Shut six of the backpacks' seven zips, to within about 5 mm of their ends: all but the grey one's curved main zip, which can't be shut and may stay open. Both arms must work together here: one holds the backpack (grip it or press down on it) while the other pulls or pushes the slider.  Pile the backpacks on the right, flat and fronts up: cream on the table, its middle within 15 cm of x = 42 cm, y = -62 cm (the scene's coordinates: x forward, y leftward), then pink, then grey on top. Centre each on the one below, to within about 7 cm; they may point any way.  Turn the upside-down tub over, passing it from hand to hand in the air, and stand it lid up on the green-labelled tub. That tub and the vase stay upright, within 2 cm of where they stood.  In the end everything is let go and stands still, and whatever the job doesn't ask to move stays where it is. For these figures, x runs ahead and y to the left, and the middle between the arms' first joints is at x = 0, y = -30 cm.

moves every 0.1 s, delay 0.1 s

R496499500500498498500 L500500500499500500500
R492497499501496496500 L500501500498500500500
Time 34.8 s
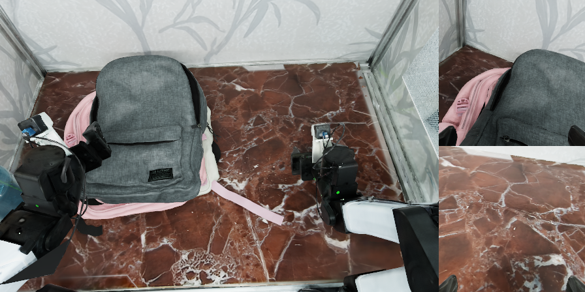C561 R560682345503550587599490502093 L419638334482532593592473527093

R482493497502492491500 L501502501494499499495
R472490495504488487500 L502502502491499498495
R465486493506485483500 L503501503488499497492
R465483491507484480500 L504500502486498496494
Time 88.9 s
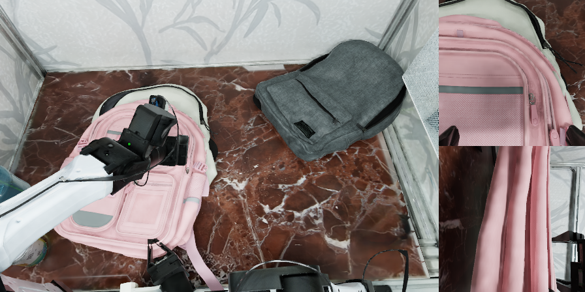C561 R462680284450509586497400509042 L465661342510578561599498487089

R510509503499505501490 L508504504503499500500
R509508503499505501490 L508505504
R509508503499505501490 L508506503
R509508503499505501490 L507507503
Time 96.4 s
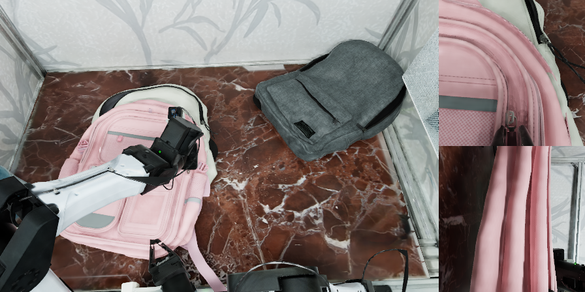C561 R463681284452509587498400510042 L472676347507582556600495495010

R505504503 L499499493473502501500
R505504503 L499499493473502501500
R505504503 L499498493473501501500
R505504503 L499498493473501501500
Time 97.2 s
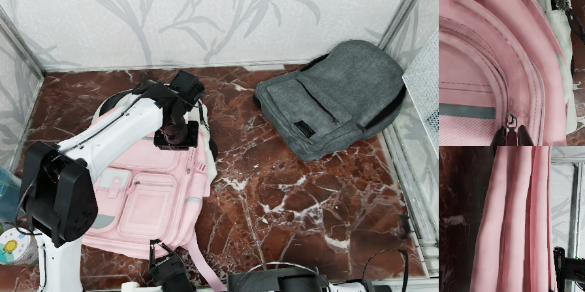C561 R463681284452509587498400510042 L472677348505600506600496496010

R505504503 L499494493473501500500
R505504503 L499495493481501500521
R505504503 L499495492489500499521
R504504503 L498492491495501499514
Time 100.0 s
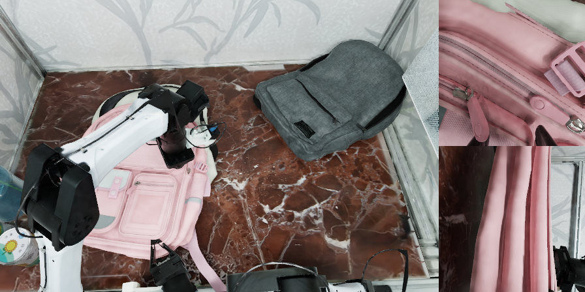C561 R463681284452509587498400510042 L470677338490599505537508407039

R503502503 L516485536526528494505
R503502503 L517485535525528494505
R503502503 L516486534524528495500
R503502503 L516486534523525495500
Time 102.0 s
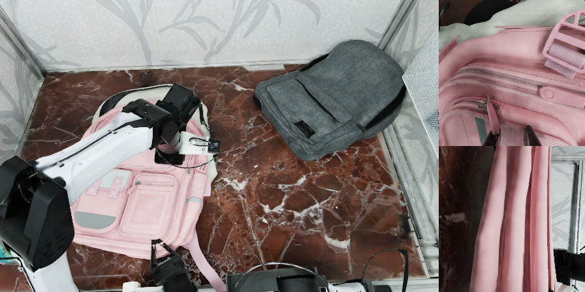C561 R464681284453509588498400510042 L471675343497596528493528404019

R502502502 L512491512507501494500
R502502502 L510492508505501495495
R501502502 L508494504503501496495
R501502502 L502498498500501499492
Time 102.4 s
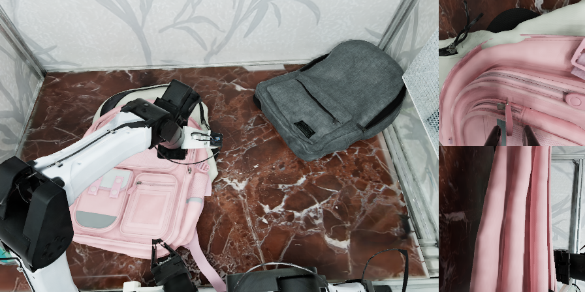C561 R464682285453509588498400510042 L474672348503593535495535407015

R501501502 L498502495498500501494
R501501502 L497504494497500502495
R501501502 L496504494497500503495
R501501502 L496504494497500503495
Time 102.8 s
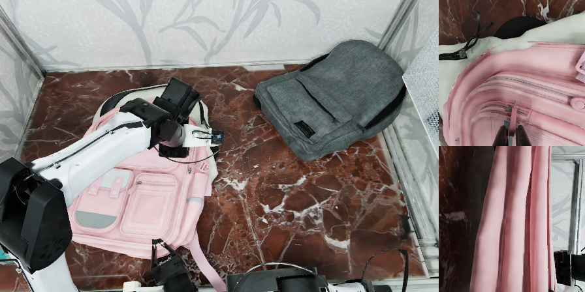C561 R464682285453509588498400510042 L475672348504593536495536407005

R501501502 L496504495497500502500
R501501502 L496504495497500502500
R500501502 L497503496498500502500
R500501502 L497503496498500502506
R500501502 L497503496
R500501502 L497503496
R500501502 L497503496
R500501502 L497503496
R500501502 L497503497
R500501502 L497503497
R500501502 L497503498
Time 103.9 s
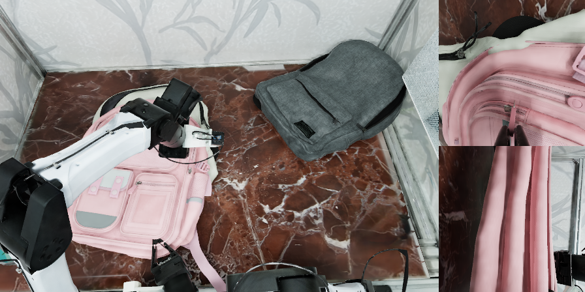C561 R464682285453509588499400510042 L475672347504593535494536407005

R500501502 L498503498
R500501502 L498503498
R500501502 L498503499
R500501502 L498502499
R500501502 L498502499
R500501502 L498502499
R500501502 L498502499
R500501502 L499502499
R500501502 L499502499
R500501502 L499502499
R500501502 L499502499
R500501502 L499502499
R500501502 L499502499
R500501502 L499502499
R500501502 L500502499499499500514
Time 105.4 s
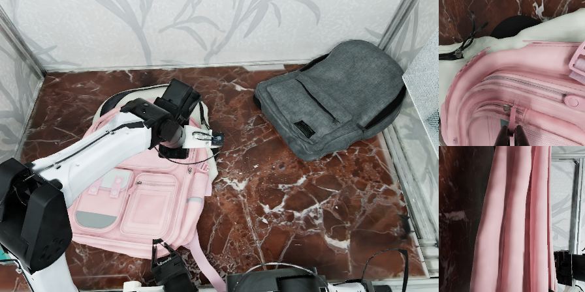C561 R464682285453509588499400510042 L475672347504594535493535407005

R500501502 L500502499499499500511
R500501502 L502500503501500499507
R500501502 L508495513506500496500
R500501502 L510493516507500496500
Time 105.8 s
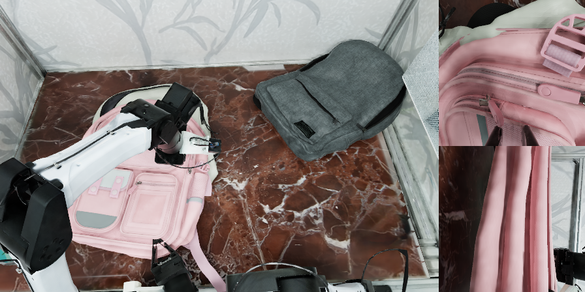C561 R464682285453509588499400510042 L472674342499596528493527404016

R500501502 L510494515507500496500
R500501502 L512494513506500496500
R500501502 L513494509505500496500
R500501502 L513495505504500497500
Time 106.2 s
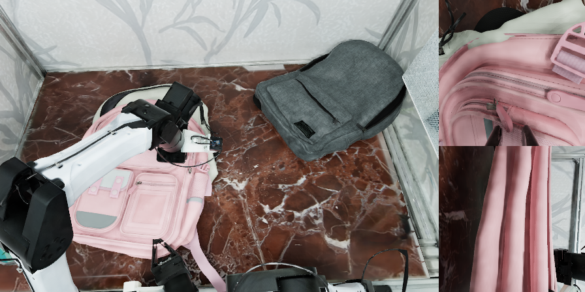C561 R464682285453509588499400510042 L473674344501595530494530405016

R500501502 L512495504504500498500
R500501502 L510495504503501498500
R500501502 L507495505503500499500
R500501502 L504495506503500499495
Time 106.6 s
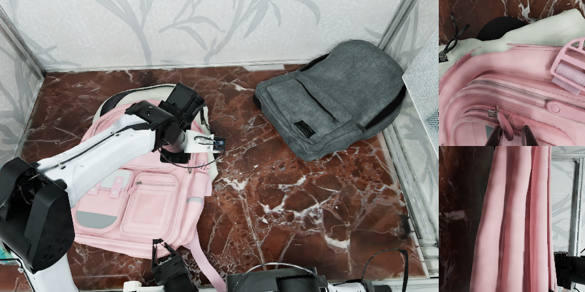C561 R464682285453509588499400510042 L475674344502595531494531405016

R500501502 L504494506503500499495
R500501502 L504494506503500499494
R500501502 L504494505503500499495
R500501502 L503495504502500499495
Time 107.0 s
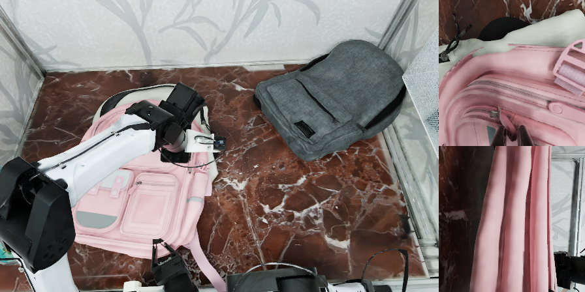C561 R464682285454509588499400510042 L475674345502595532494532405007

R499501502 L503496503502500499495
R499501502 L503496503502500499495
R499501502 L503496503501500499495
R499501502 L503496503501500499506
R499501502 L503496502
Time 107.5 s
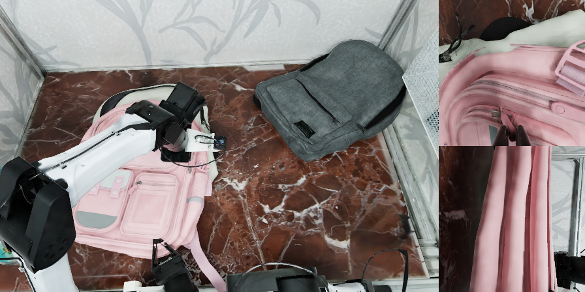C561 R464682285454509588499400510042 L476674345502595532494532405007

R499501502 L502497502
R499501501 L502497502
R499501501 L502497501
R499501502 L502497501
R499501501 L502497501
R499501501 L502497501
R499501501 L502497501
R499501502 L502497501
R499501501 L502497501
R498501501 L501497501
R498501501 L501497501
R498501501 L501497501
R498501501 L502498507498496500500
R498501501 L503499512494492500500
R498501501 L502501517488486500500
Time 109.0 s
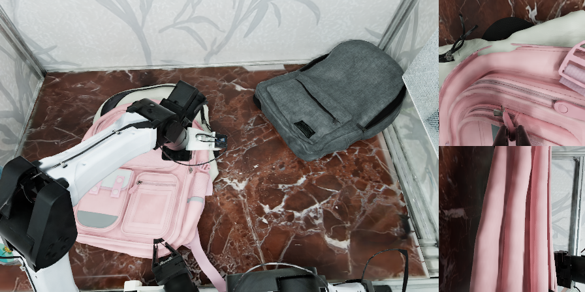C561 R465682285455509589499400509042 L477672348502595532496532406005

R496501500 L498507516482481501500
R494501499499497500490 L493507515479479500500
R493501498499496500490 L489508513477477499500
R493502497499495500490 L484509509479477495500
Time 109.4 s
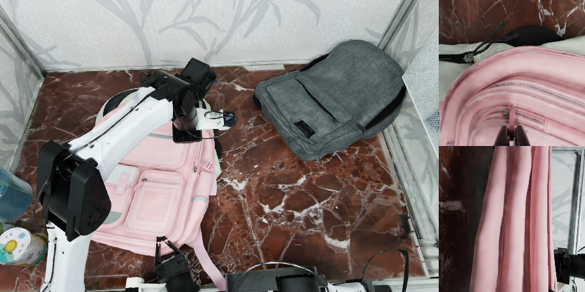C561 R466682286457509590499400509042 L480671357500598520512519403005

R493502497499495500490 L483509507481476491500
R492501496499495500490 L482510505486475490500
R492501496499495500490 L481510507490472491500
R492501496499495500490 L479510508493470493500
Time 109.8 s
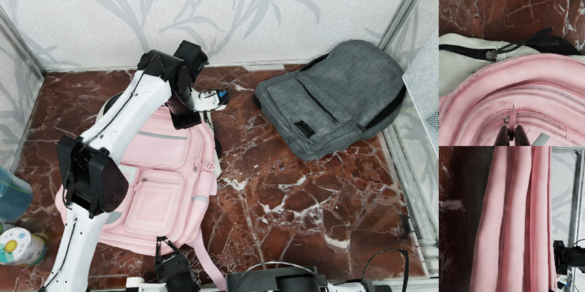C561 R466682286458509590499400509042 L479671364509599513533509406005

R492501497499495500490 L477511511495468494500
R492501497499495500490 L474512513495467495500
R492501496499495500490 L472511514496467495500
R492501496499495500490 L470511513496467496500
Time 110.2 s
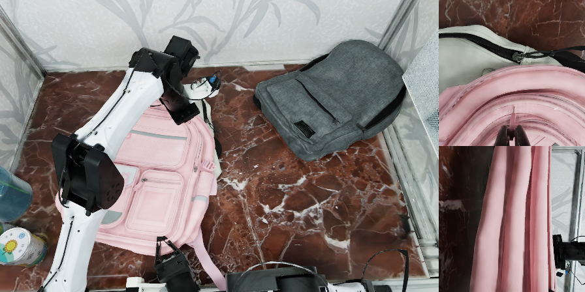C561 R466682286458509590499400509042 L476671369514598517557506418005

R492501496499495500490 L468512513495467496500
R492501496499495500490 L466511511495467496500
R492501496499495500490 L464512510494467497500
R492501496499495500490 L462512509494466497500
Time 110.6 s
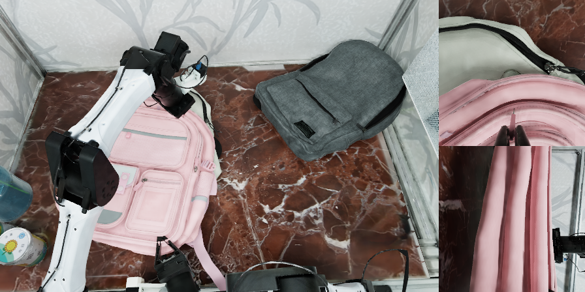C561 R466682286458509590499400509042 L471671375516596523577503436005

R492501496499495500490 L461512507493466497500
R492501496499495500490 L458512506493465497500
R492501496499495500490 L457512504492465498500
R492501496499495500490 L456512501491465498500
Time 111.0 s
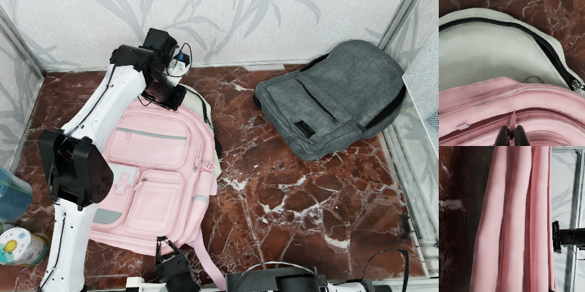C561 R466682286458509590499400509042 L464671380516595527591496460005

R492501496499495500490 L455512499491465498500
R492501496499495500490 L454512497490465499500
R492501496499495500490 L453512494489465499500
R492501496499495500490 L454512491489465500500
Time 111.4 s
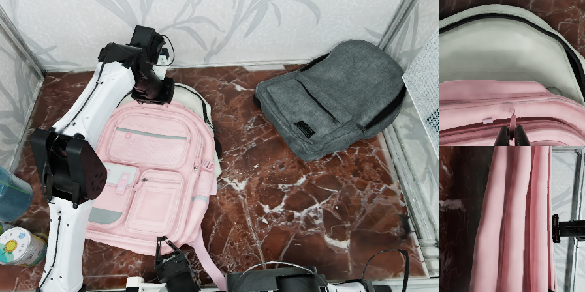C561 R466682286458509590499400509042 L456671383514595529598489487005

R492501496499495500490 L454512489488466500500
R492501496499495500490 L454511486487466500500
R492501496499495500490 L454511484487466500500
R492501496499495499490 L454510481486466500500
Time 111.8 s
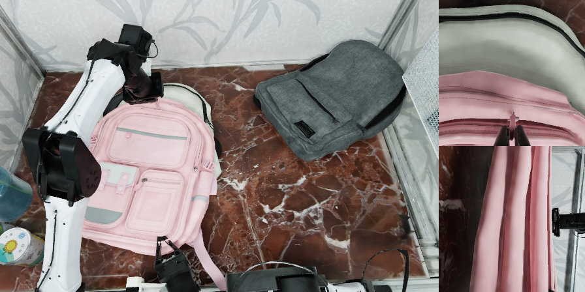C561 R466682286458509590499400509042 L448671383512595528598484514005

R492501496499495499490 L455510479486466501500
R492501496499495499490 L455510477485465501500
R492501496499495499490 L456509475484465502500
R492501496499495499490 L456509472484465502500
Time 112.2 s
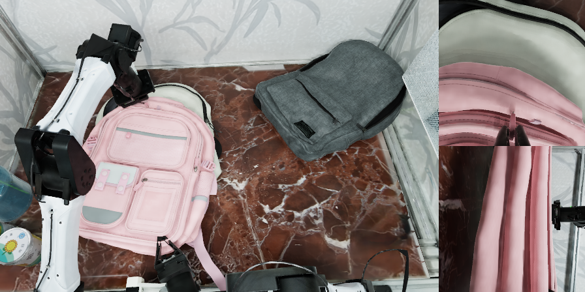C561 R466682286458509590499400509042 L441671382508596526590481540005

R492501496499495499490 L458509470483465501500
R492501496499495499490 L460509468483466502500
R492501496499494499490 L461508466482465502500
R492501496499494499490 L462508464481465502500
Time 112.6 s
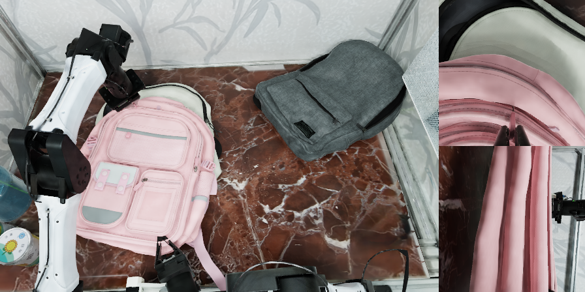C561 R467682286458509590499400509042 L434671379505598521575483564005

R491501496499495499490 L464507463481465502500
R491500496499495500490 L466507462482465502500
R491500496499495500490 L468507460484465503500
R492501496499494499490 L470507458486465503500
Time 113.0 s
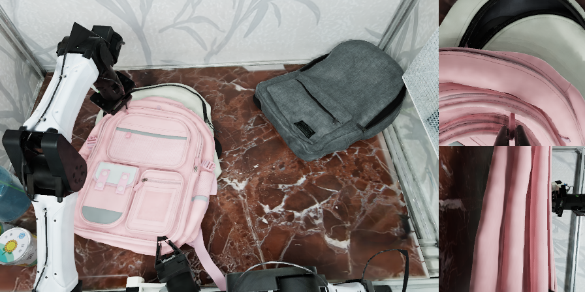C561 R467682286458509590499400509042 L428671374502599514554487583005

R492501496499494499490 L471507455487464502500
R491501496499494499490 L474506455488466502500
R491500496499495500490 L478506457489469501500
R491500496499495500490 L481506460489473502500
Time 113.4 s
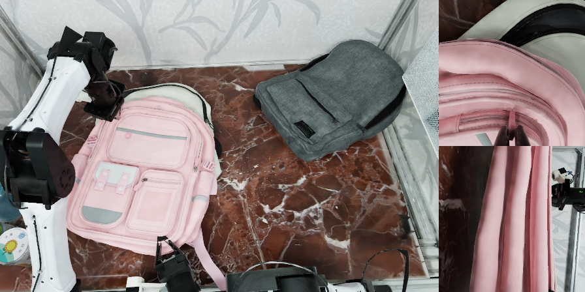C561 R467682286458509590499400509042 L423672367499599512529489595005

R492500496499495500490 L484506462489477501500
R492501496499495499490 L486505465489480501500
R491501496499494499490 L487505466490481501500
R491500496499494500490 L488505466490482501500
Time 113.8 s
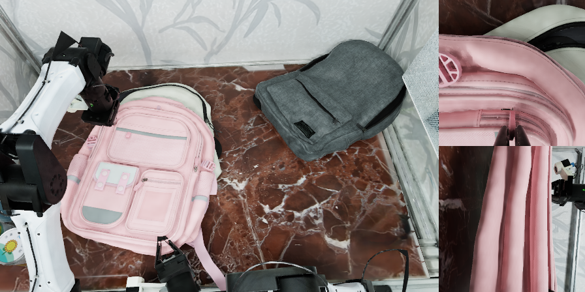C561 R467682286458509590499400509042 L422672362497599511513490599005

R491501496499494499490 L489505466490482501500
R491500496499495500490 L490505469490485500500
R491500496499495500490 L490505472490488500500
R492501496499495499490 L491505474491491500500
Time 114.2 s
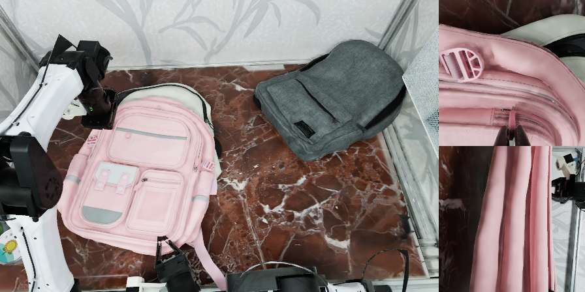C561 R467682286458509590499400509042 L421672360496599510503490599005

R492501496499495499490 L491505475491492500500
R492500496499495499490 L492505476491493500500
R492500496499495499490 L492505476491494500500
R492500496499495499490 L492505477490494501500
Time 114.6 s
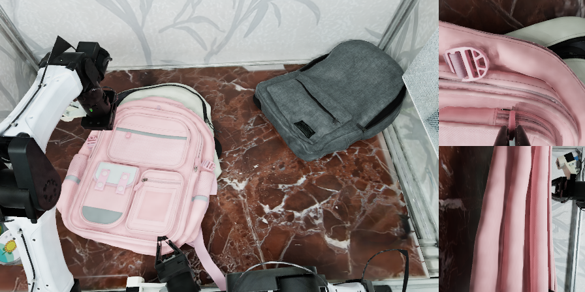C561 R467682286458509590499400509042 L421672359497599511501489599006

R492500496499495499490 L492505477490495501500
R492500496499495499490 L492504478490497501500
R492500496499495499490 L493504478490498502500
R492500496499495499490 L493504478490499502500
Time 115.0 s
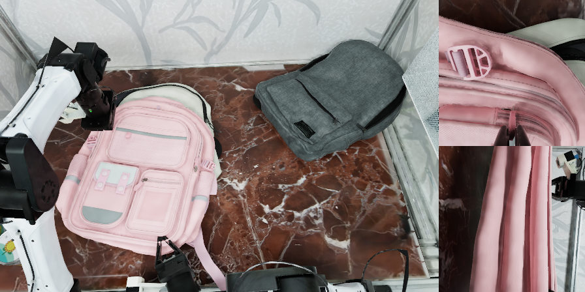C561 R467682286458509590499400509042 L421672359498599511497489599006

R492500496499495499490 L493504479490500503500
R492500496499495499490 L494504479490500503500
R493500497499495499490 L495504480490500503500
R493500497499495499490 L496504480490500502500
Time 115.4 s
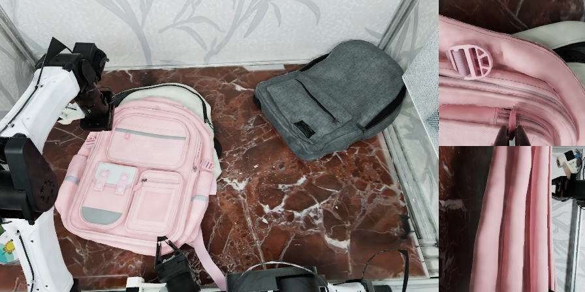C561 R466682286458509590499400509042 L420672358498599511496489599006

R493500497499495499490 L496504481491501502500
R493500497499496500490 L497503482491501502500
R493500497499496500490 L498503483492501502500
R493500498500496500490 L499503484492501502500
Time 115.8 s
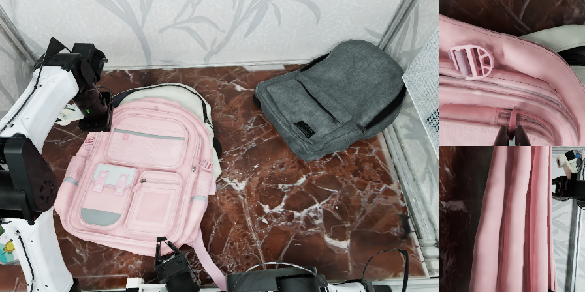C561 R466682286457509590499400509042 L419672357497600509495491599006

R494500498500496500490 L500503485493501501500
R494500498499496500490 L500503486493501501500
R494500498499496500490 L501503486493501501500
R494500498499496500490 L501503487493501500500
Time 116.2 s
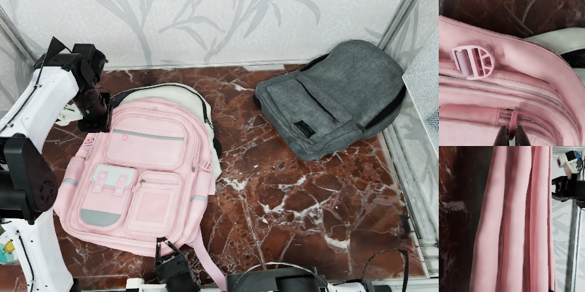C561 R466682286457509590499400509042 L419672357496600508495491600006

R494500499500496500490 L501503487494501500500
R494500499500497500490 L502503487494501500500
R494500499499497500490 L502503488494501500500
R494500499499497500490 L502503488494501500500
R494500499499497500490 L502503488494501500500
R494500499499497500490 L501502488494501500500
R494500499499497500490 L501502488494501500500
R494500499499497500490 L500502488494501500500
R494500499499497500490 L500502488494501500500
R494500499499497500490 L500502488494501500500
R494500499499497500490 L500502488494500500500
R494499499500497500490 L500502489494500500500
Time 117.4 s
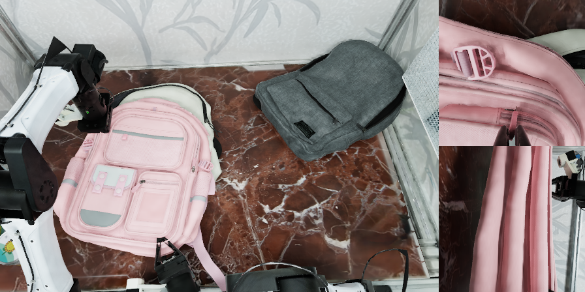C561 R466682285457509590499400509042 L419672356495600508496492600006

R494499499500496500490 L500502489494500500500
R493499499499496500490 L500502489494500500500
R494500499499497500490 L500502489495500500500
R493499499499497500490 L500502489495500500500
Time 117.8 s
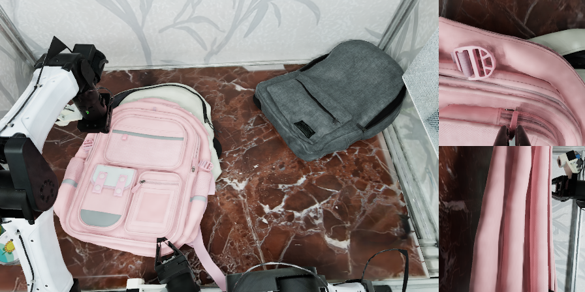C561 R466682285457509590499400509042 L419672356495600507496493600006

R493499499500496500490 L500502489495500500500
R493499499500496500490 L502502493495504499525
R493499499499496500490 L503501497496509498525
R493499499499497500490 L504503510501508497516
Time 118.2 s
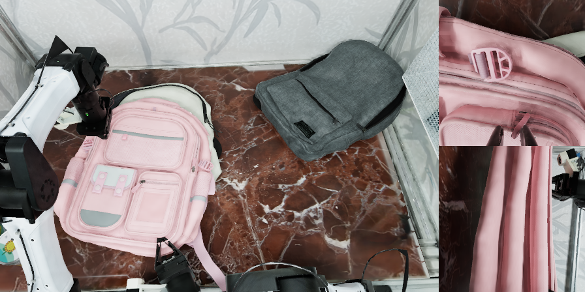C561 R466682286457509590499400509042 L418674349495600492498507600029

R493500499500496500490 L506500530512506496500
R493499499500496500490 L507497547516503497500
R493499499500497500490 L508499559516502497500
R493499499500496500490 L508487563517502497500
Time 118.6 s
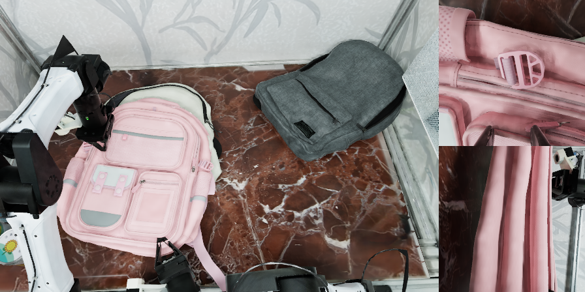C561 R466682286457509590499400509042 L419675349495599486502514599030

R493499499500496500490 L508476562520502496500
R493499499500496500490 L504470549523507500500
R493499499500496500490 L499465528522512504500
R493499499500496500490 L495470510520517508500
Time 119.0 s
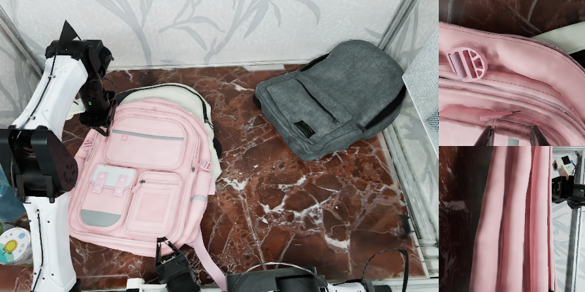C561 R466682286457509590499400509042 L419674356495599489506511599030

R493499499500497500490 L492469513526521510500
R493499499500497500490 L491469525533523511500
R493499499500496500490 L490471536538524511500
R493499499500496499490 L490475541539525511500
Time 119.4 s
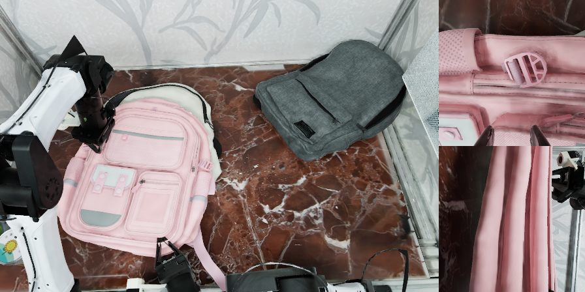C561 R466682286457509590499400509042 L416673343484598489526515595030

R493499499500497499490 L490476542539525511500
R493499498500496499490 L491474544539525511500
R493499498500496500490 L492471545540525511500
R493499499500497500490 L492469545540525512496
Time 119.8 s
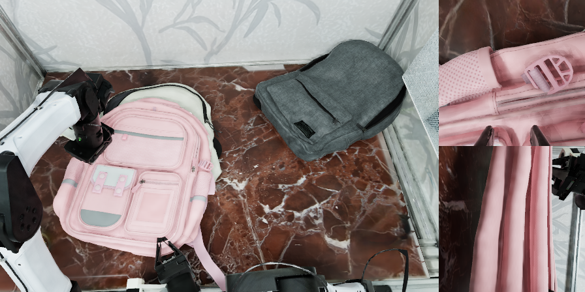C561 R466682286457509590499400509042 L413675337475597502548511587030

R494499499500497499490 L492467544540525512500
R494499499499497499490 L493465544539525512500
R494499498499497499490 L494463545539523511500
R494499498500497499490 L497461550537518508500
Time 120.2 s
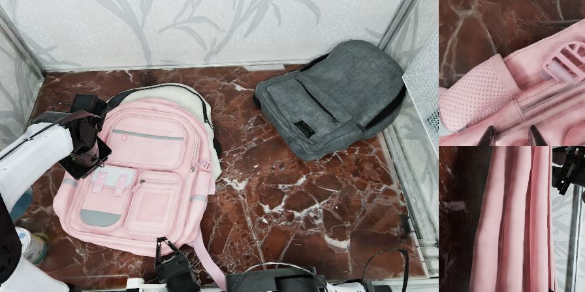C561 R466682286457509590499400509042 L410677332469593518567509574027

R494499498500497499490 L498459551536515507500
R494499498500497500490 L499459551535513506500
R495499498499497500490 L498459546534512505500
R495499498499497500490 L498458545533512505500
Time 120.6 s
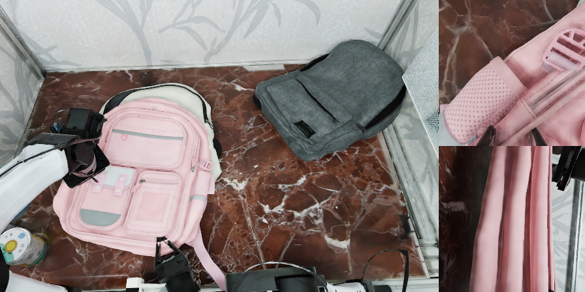C561 R466682286457509590499400509042 L409678330467590527577509563027

R495499497500497500490 L500456547533509503500
R496499497500497500490 L499456547533508503500
R496499497500497500490 L498456545533508503500
R496499497 L497455544532506503500
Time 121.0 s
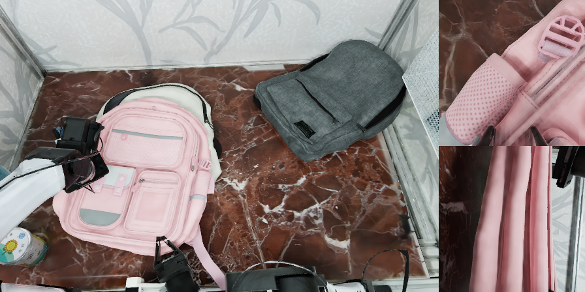C561 R466682286457509590499400510042 L409679330468588535583508555027

R496499497 L498455545530504502500
R496499497 L499456546528501501500
R497499497 L499456546528500500500
R497499497 L499456545528499499500
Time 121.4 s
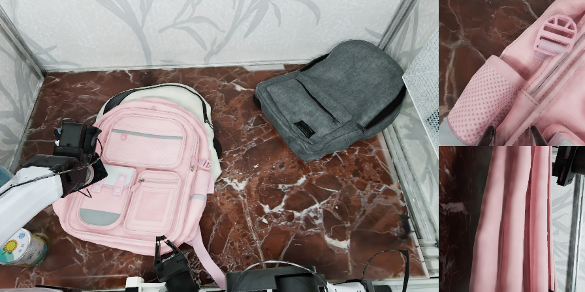C561 R466682286456509590499400510042 L408678329468587537585509551027

R497499497 L499456545528499499500
R497499497 L500458544527499499500
R498499498 L502464540525499498500
R499500498 L503470536521500498500
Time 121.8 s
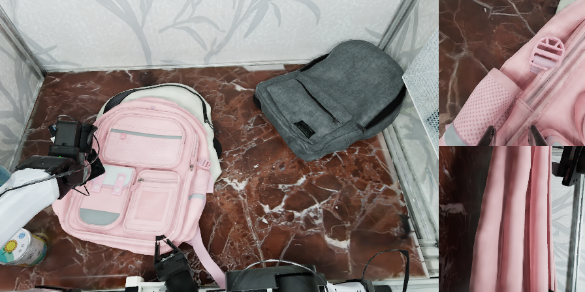C561 R465682287456509589499400510042 L407673333467583545585505552027

L503476531518500498500
L503481526514500498500
L503485521512500498500
L503489516509500499500
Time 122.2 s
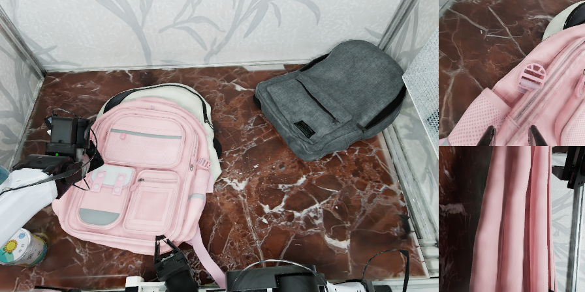C561 R465682287456509589499400510042 L408669338467578553585500553027

L502493511507500499500
L502496507504500499500
L501498504
hold
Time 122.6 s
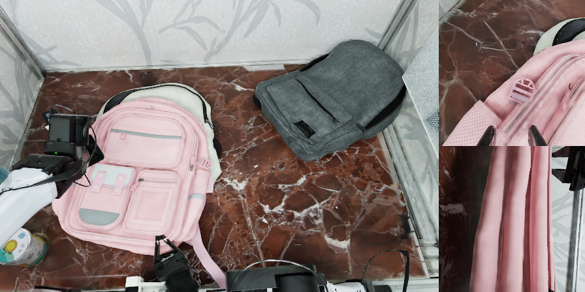C561 R465682287456509589499400510042 L408667340468575557585496553027

hold
L501502499
L501502499
L501502499
L501502499
L501502499
L501502499
L500502499
L500502499
L499506502501500501500
L497511505503500502500
L495517509504499503500
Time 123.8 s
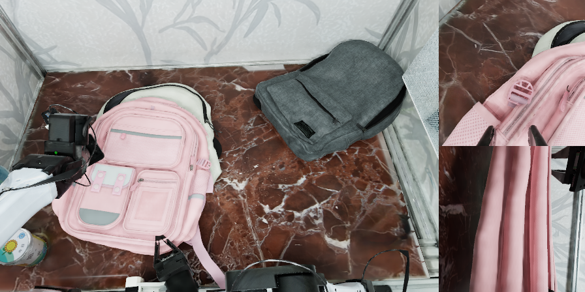C561 R465682287455509589499400510042 L408667341468574559585495553027

L493523508504499504500
L492522508504498504500
L491516508505498504500
L492511508505498504500
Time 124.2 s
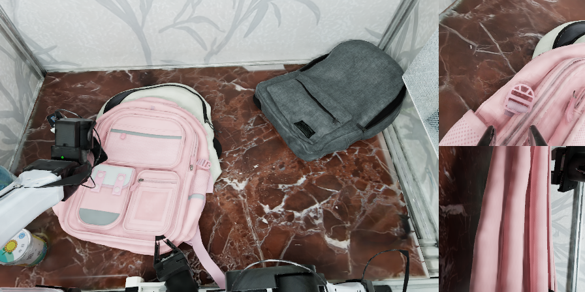C561 R465682287455509589499400510042 L407673344466572561585495553027

L493508505504499504500
L493509503503499504500
L493511502503499503500
L492513502502499503500
